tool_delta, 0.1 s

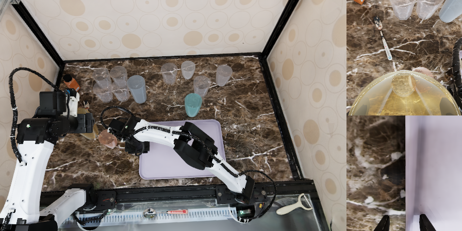R -165 925 302, -5 100 1, 100 5 5, 36. L -348 705 338, -1 87 50, 100 1 1, 81. Camera 942, -1 89 46, 100 1 0

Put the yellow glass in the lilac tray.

R493520493490497500501 L500500500500500500459
